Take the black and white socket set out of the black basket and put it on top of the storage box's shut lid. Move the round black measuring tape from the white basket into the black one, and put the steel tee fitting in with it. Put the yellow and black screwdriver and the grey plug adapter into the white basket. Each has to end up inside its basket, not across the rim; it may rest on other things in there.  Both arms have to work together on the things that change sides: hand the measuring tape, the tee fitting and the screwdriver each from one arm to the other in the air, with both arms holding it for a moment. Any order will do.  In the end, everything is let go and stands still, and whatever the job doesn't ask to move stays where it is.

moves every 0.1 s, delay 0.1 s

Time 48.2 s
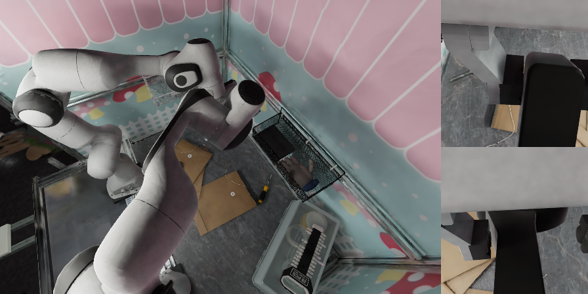C560 R500648361480593531583499556021e453603238 L496649368522593470420500440055e367602357

R501499502 L492470510
R501500502 L487453517
L476456538
R501501501 L465465556
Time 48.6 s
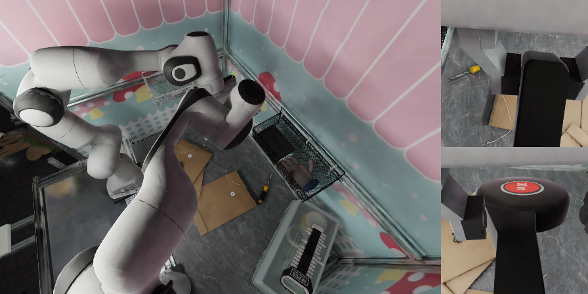C560 R500647361480593532583499556021e453603238 L494641372521592468420498440055e366602358

R516501498502499498490 L458487571503496501500
R531500494503499497490 L454505578503491502500
R557499488505499494490 L465534565504481505500
R576498484507498491490 L476559549504474508500
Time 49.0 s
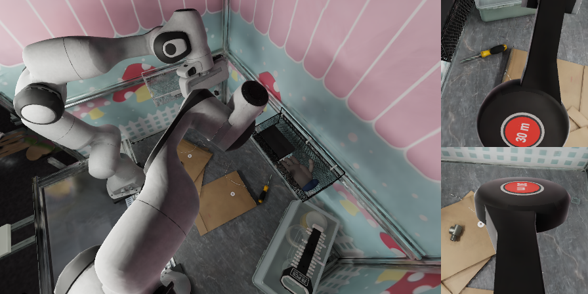C560 R506647359482592533583497555021e454603237 L484640394523592469426495433055e364602359

R589499483508497490490 L489580528505471509500
R593500484508497489490 L498589514505470509500
R593501487508497489490 L505592506505470509500
R593501489508496489490 L509592503505471509500
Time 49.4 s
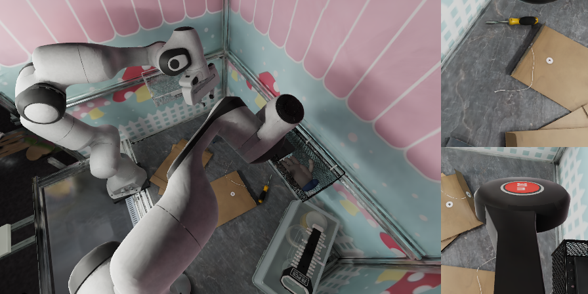C560 R533645351491591541582484555021e459604238 L483664401523594476451490413055e365602359

R591504491508496489490 L512591502505470509500
R590506491508496489490 L513591502506470509500
R570522497506497492490 L513590503506469509500
R551536502503497494490 L512590504506468509500
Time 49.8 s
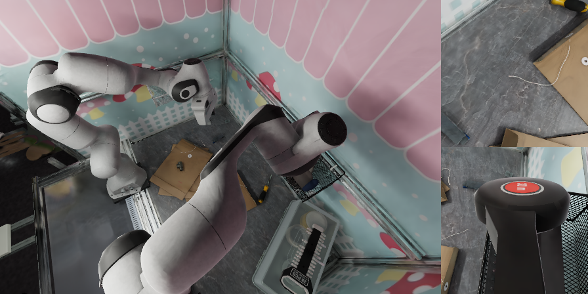C560 R558646345499588548579471554021e466607242 L486692401521596484483487402055e375602360

R530548508501497496490 L508589509506467509500
R517552511501497497490 L504589514506467508500
R509547510501497498490 L498587523507468507500
R504540506501497498490 L493585530507469507500
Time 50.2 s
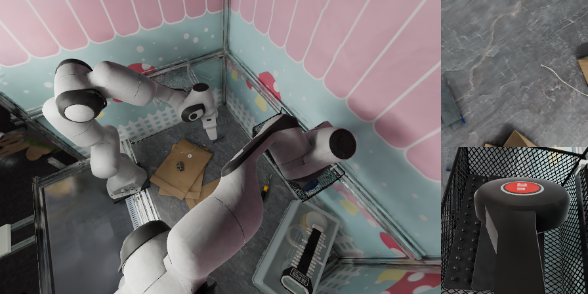C560 R567659347500587549579470554021e471609246 L487719403516599494520490402055e391605364

R501530503 L487579538506472506500
R499525502500498498490 L484574543506475505500
R499526501499498498490 L486559540506481503500
R499528501499497499490 L490545534505486502500
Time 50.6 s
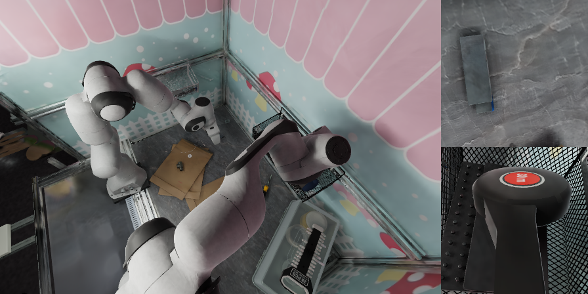C560 R568663347501586550579468553021e472610247 L481743414510599501548496412055e406612370

R499526502499497499490 L499525521504492501500
R498523502498497499490 L506509512503497500500
R499520502498497498490 L511499506
R498518501498497498490 L511495503
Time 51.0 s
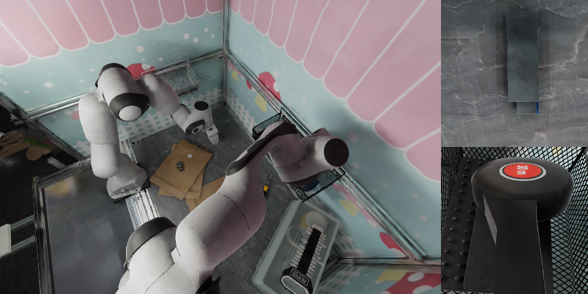C560 R568665348501586550579469553021e473610247 L478750419508600504554499416055e412616373

R498517501499497498490 L509496502
R499517501499497498490 L508497501
R499515501498497499490 L507498501
R499512500 L505499500
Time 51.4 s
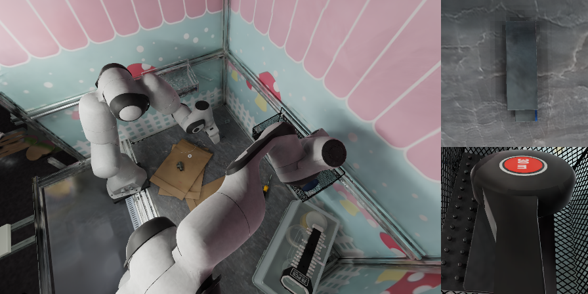C560 R567668348501587550578468554021e473611248 L480749420509600505554499416055e412616373

R500506499 L503500500
hold
R501498498
R501497498
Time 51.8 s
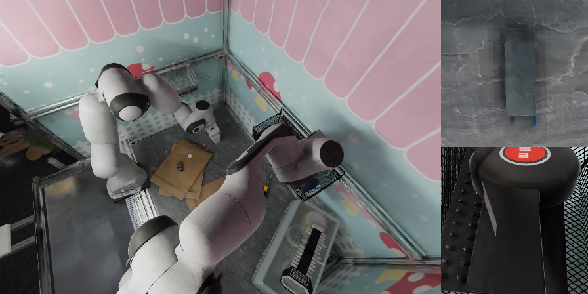C560 R567670348500587549577469556021e474611248 L481749420509599505553500415055e412616373

R501497499
R501497499
R501497499
R501497499
R501497499
R500497499
R500497499
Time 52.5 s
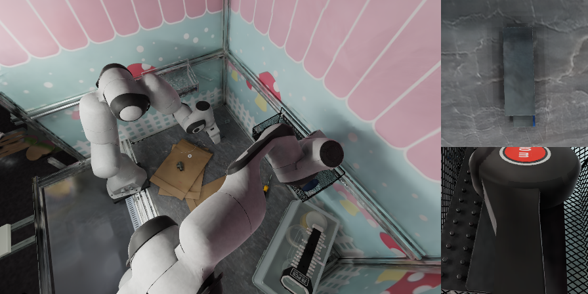C560 R567670348500587549577468556021e474611248 L481749420509599505553500415055e413616373

R500498499
R500498499
R499498499
R499498500
R499498500
R499498500
R499498500501501500528 L508507504
R499498500501501500528 L517514509500498500500
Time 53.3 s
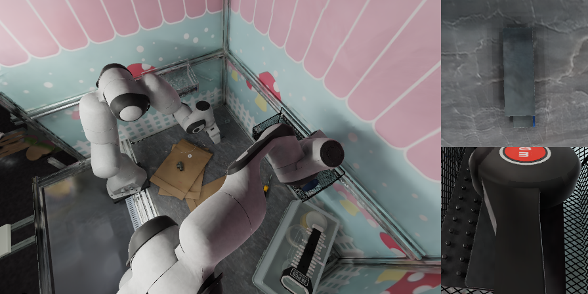C560 R568670348501587549577468556021e473611248 L481749420509599506553500415055e414617374

R498498500501501500527 L528526516
R498500500500501501506 L536537521499497500500
R498498498 L532543519498497500500
R498496496 L524545515498497500500
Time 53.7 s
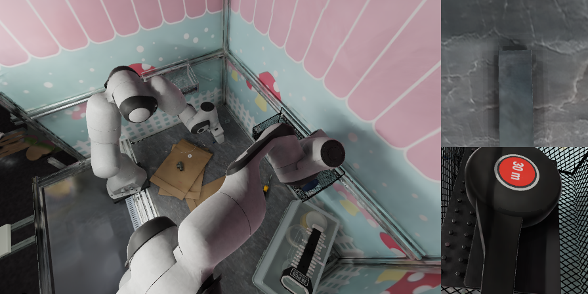C560 R568668348501587549577468555046e473610247 L489756424509599506554501416055e420623377

R497479487 L515539510498498499500
R496462478 L509529506498498498500
R490442471499501500500 L506519504498498498500
R484429466499502500500 L504511503
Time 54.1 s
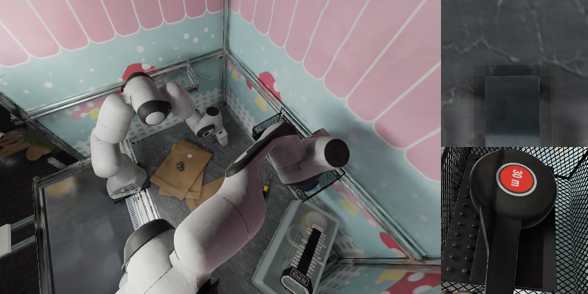C560 R567662345501587549577468555047e471609245 L492767426508600506555501416055e427630381

R467448462496514504500 L503505503
R453473458494525507500 L502502503
R442513458493530509500 L502500502
R434543460493530509500 L502500502
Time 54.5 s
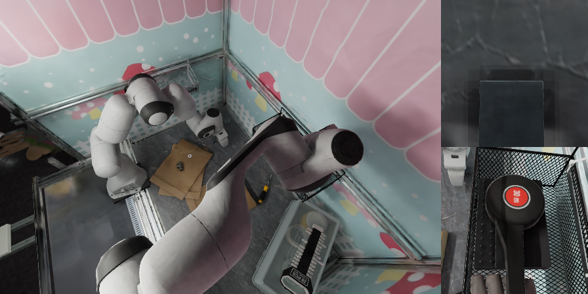C560 R558644333505589545589475539047e460604235 L492769426508600506555501417055e428633382

R433564462495528508511 L501500502
R436574463495527507511 L501500502
R443579464496527507506
R449580465497527506500
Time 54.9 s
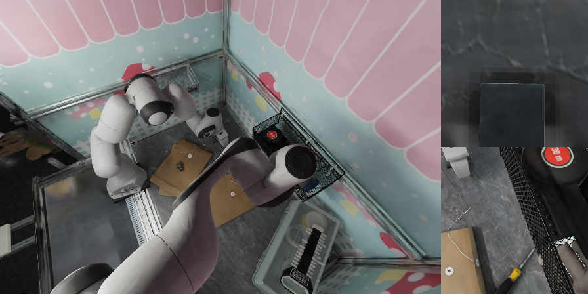C560 R541663324508593536598486512058e448602225 L492769426509599505557499418055e428633382

R462583470497527506500
R473586473497527505500
R489588479497526505500
R501589484497524505500
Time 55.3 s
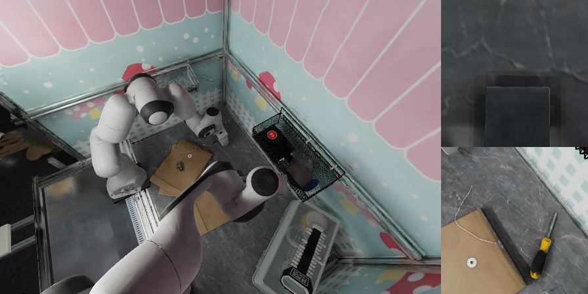C560 R531687316511595531599493485058e445602224 L492769427509599505556499417055e428633382

R515590493498521505500
R526592501498519504500
R534594507498517504500
R538595511498515504500
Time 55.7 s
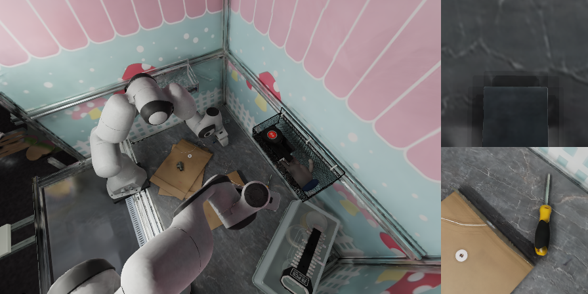C560 R535711313513596526593497464058e454603233 L492769427509599505556498417055e428633382

R540592514498513504500
R542588518498512504500
R539574517499509503500 L500500500500500500460
R535562515499507502500 L500500500500500500460
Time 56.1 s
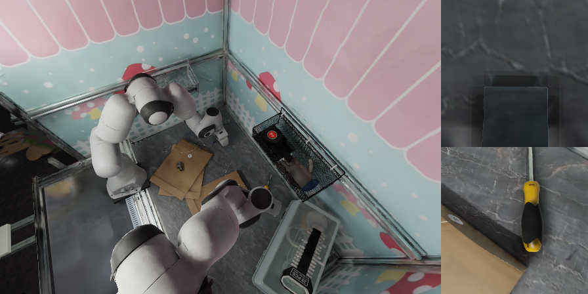C560 R543735315512597523588500453058e472610246 L492769427509599505556498417039e428633382

R526541510499504501500 L500500499500500500461
R517523507 L500500500500500500475
R511511504 L500499500500500500475
R508505502 L500499500500500500475
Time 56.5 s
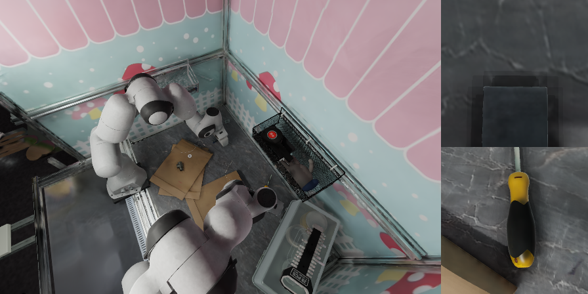C560 R548744318511597522587501450058e481616253 L492769427509599505556498417026e428633382

R506505501
R505506500
R505506500
R504506501
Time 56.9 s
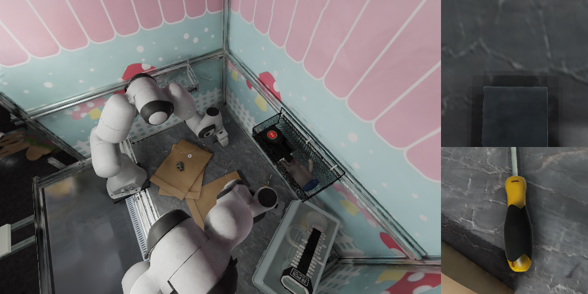C560 R549744317511597522586501450058e481616253 L492769427509599505556498417026e428633382

R503506502
R501504503
R500502502
R499500502
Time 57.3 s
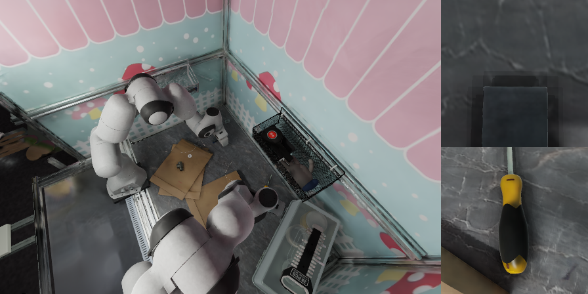C560 R550746318512597522587501450058e482617254 L493769427509599505556498417026e428633382

hold
hold
R500498499
R500499498
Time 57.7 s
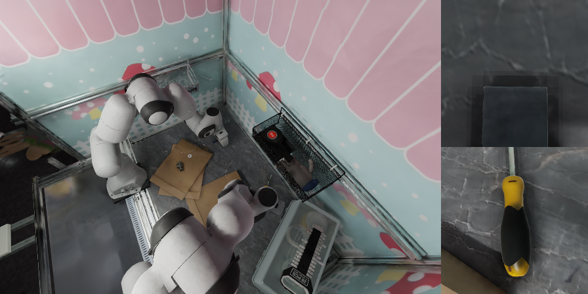C560 R550746318512597522587500450058e483618255 L493769427510599505556498417026e428632382

R499499499
R499499499
R499499499
R499499499
R499499499
R503508506 L499489499
R507517513 L499478499
R514532523 L497455497
R519545533501499500500 L494434494
R521553534 L492417481500497501490
R520555532 L488408468500495501490
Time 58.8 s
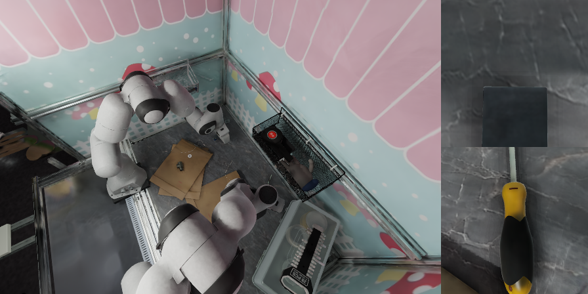C560 R552751323512597522587500450058e486622259 L495759428511599505556498417026e424627380

R517549524 L484408456500492500490
R513541519 L481411451501490500490
R510529513 L475413455501487500490
R507519510 L470415461501485501490
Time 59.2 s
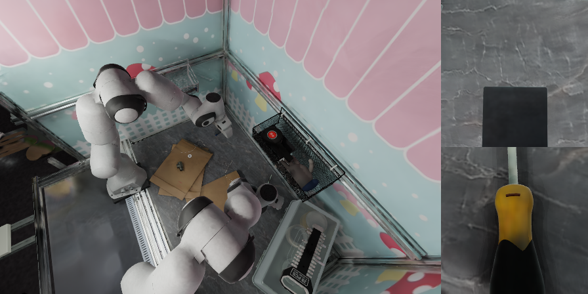C560 R556766329512597522587500451058e494634266 L496729416513599505562496422026e406612369

R505513509 L463415472501482501490
R504509508 L457415481502480500490
R503507507 L450418493502477500490
R502506506 L444421501503474500490
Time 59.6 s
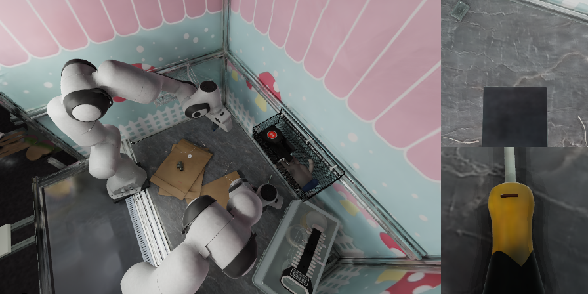C560 R557769330512597522587500451058e496637268 L490703409512599506575495434026e385604363

R502505505 L438426512504472501490
R502504504 L435430521505470501490
R502504504 L433435528505469501490
R501504504 L433438532506468501490
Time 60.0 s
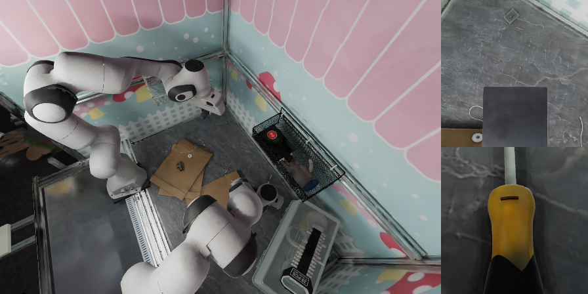C560 R557769330512597522587500451058e496637268 L475680414510599510590495457026e365602358

R501503503 L435440536507466502490
R500502502 L437440539508464503490
R500502501 L438442543510462504490
R499502500 L438444547511460505490
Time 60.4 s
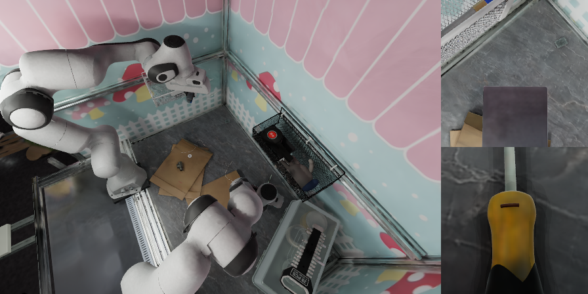C560 R557769331512597522587501451058e496638268 L457662425506599515599496488026e353604353

R499502500 L438457554513456506490
L437470560514454506490
L446502558514459507490
L456529554512466507490
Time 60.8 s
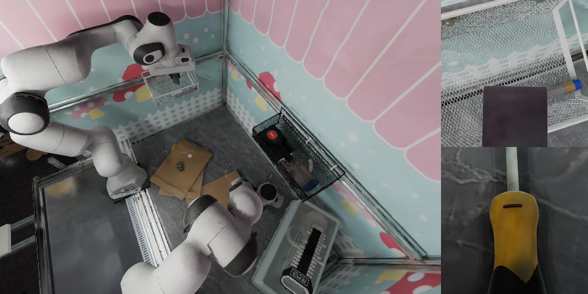C560 R557770331512597522587501451058e496638268 L439650440495597525596498528026e352604349

L471547541509477506490
L483557531507486505490
L488558522505492504490
L488554517505494504490
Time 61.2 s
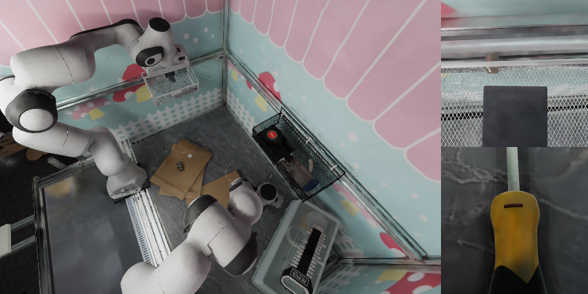C560 R557770331512597522587501451058e496638268 L433663450488596527590499543026e356603350

R501501499500500500460 L488548515505495503490
R501501499500500500460 L487544514505496503490
R501501499500500500460 L488535512504497502490
R501501499500500500470 L489528510504497502490
